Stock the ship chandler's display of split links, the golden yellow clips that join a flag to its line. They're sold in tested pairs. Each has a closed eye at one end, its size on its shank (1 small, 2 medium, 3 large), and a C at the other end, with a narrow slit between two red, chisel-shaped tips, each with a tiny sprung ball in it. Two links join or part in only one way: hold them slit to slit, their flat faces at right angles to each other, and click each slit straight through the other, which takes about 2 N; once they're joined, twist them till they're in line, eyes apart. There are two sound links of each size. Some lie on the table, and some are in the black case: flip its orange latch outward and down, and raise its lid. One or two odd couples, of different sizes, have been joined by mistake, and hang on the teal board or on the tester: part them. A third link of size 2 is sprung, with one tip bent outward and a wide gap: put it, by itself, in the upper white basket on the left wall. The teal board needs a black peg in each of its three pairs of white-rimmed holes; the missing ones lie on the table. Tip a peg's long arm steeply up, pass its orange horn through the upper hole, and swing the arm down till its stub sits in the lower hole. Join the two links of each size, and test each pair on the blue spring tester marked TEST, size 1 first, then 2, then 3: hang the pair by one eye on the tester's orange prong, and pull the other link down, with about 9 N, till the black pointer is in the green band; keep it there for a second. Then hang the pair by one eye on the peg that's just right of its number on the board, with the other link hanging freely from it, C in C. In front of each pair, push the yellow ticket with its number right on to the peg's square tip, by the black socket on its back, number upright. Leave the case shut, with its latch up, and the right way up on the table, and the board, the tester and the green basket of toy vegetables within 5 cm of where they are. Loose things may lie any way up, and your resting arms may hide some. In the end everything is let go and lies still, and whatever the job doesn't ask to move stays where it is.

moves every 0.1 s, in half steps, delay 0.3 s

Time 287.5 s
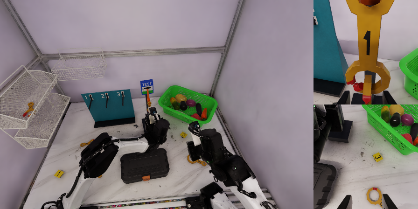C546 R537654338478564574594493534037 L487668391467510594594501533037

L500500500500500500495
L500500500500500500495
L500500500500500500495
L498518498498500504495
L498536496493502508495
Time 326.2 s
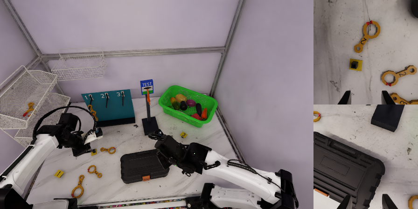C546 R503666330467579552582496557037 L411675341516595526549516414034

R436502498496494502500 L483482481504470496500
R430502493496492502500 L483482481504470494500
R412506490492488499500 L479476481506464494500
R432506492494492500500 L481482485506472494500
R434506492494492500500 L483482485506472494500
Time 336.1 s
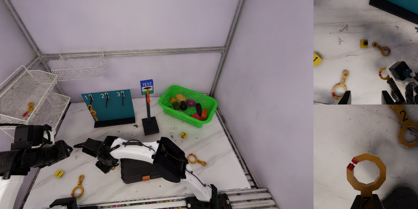C546 R436691326475596515555501584012 L403650323502585552590476537034

R564440502505522522490 L516552529485468483500
R566454500505528522490 L518550529485466483500
R540460503505522518490 L509538521489472489500
R542464507507526518490 L511540519487472491500
R548468507509530521490 L513542519487472491500
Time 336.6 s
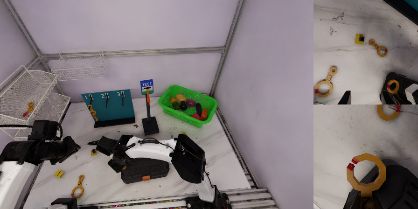C546 R453688325475596516560502580012 L407657328506590544580469551034

R570474505509534519490 L519550521483470489500
R548464507509528519490 L513544515486476493500
R511458513509518519490 L517552519482470493500
R489460513507510516490 L524562526477464490500
R487468509505506512490 L530578534471456490500
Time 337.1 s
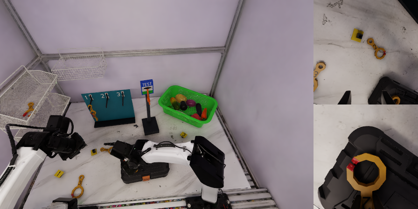C546 R468689324476595521572502570012 L411664334509593536569468565034

R491470507503504510490 L534580538468450492500
R491470507503504510490 L521550523480462497500
R491470507503504510490 L520544525484460499500
R492470505503502510490 L522544532484456501500
R492474505503502508490 L518538525486464503500
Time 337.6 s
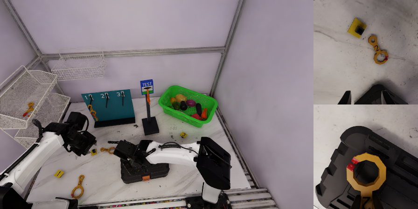C546 R469688325475594524575504566012 L418677341510597521553477581034

R492480503504500506490 L519546523482464505500
R494490504 L517540517484464507500
R494494502 L519540519482466507500
R494494502 L510532505486474507500
R494494502 L504526500487476509500
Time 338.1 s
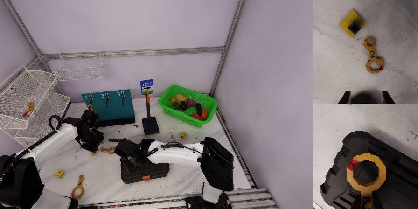C546 R468685325472593525576505565012 L423685348509599513535485592034

R496496502 L504522498487480509500
L506524498487482511500
L504526494485484511500
L501522490487484511500
L501518492487486511500
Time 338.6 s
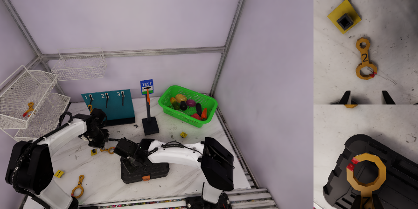C546 R467684325471592526576506565012 L426690353507599508522490597034

L499518490487486511500
L499518488487488511500
L497516482487490509500
L495512480489492509500
L493508478489496509500
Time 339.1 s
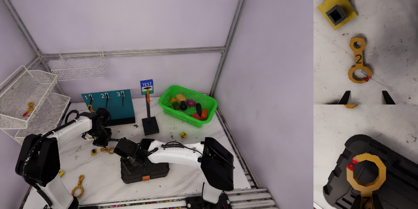C546 R467684325471592526576506565012 L428694356506600506515494599034

L493506478489496509500
L493506478489498509500
L494508476489498509500
L493506478489498507500
L493504482492498505500
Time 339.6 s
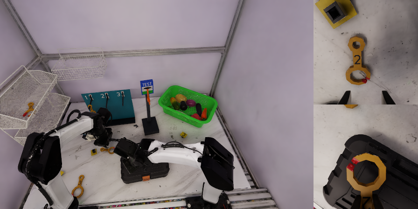C546 R467684325471592526576506565012 L429695357505600505512495599034

L493504488496500504500
L496502494
L498502496
L500502496
hold
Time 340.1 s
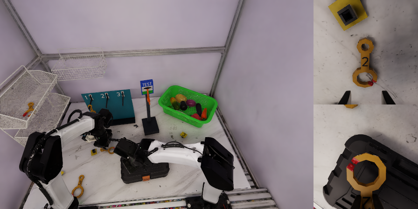C546 R467684325471592526576506565012 L428695354502600501511499599034

L500502496
hold
hold
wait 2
L502496502
L502496502
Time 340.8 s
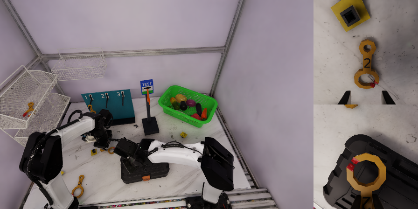C546 R467684325471592526576506565012 L428696354501600500511500599034

L502496502
L502496502
L502496502
L502496502
L502498502
L500498502
L488514505
L476528504
L472534504
L473536508
L479532511
L485532511
L488530507
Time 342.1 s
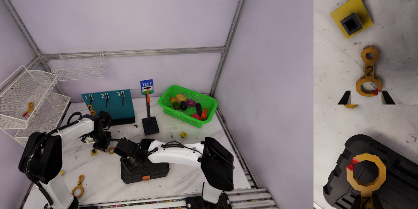C546 R467684325471592526576506565012 L426699353501600500512500599034

L490532505
L490534503
L490538501494498500500
L490538501494498502500
L492534499494498502500
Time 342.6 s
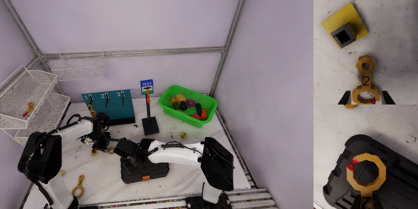C546 R467684325471592526576506565012 L424702354502600503513497599034

L492528499494496500500
L492522499494496500500
L492520499494496500500
L492520497494496502500
L492520497494498502500
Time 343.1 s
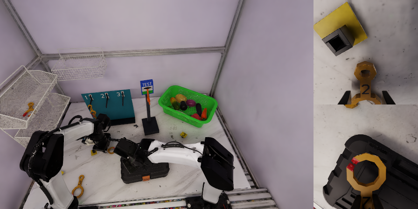C546 R467684326471592526576506565012 L424705355502600503513497599034

L494516498
L496508500
hold
hold
hold
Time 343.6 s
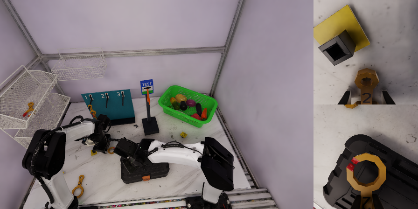C546 R467684326471592526576506565012 L423707354501600501513499599034

L500500500500500500465
L500500500500500500465
L500500500500500500486
L500500500500500500488
L500500500500500500488
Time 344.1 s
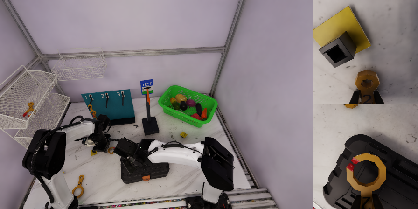C546 R467684326471592526576506565012 L423707354501600500512500599013

L500500500500500500488
L504470498502504500490
L508442497504508500490
L510428495510520503490
L514416497518530503490
L516418493524542508490
L517430489525546510490
L513440485525550512490
